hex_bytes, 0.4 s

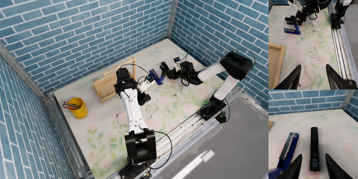R 274 861 789, -42 48 77, 88 1 48, 56. L 59 698 464, 57 73 38, 57 -1 -82, 59. Camera 934, 0 81 58, 100 0 0

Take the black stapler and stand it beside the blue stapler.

8BE7FE6FF7FD80B80960A800800800800800800595
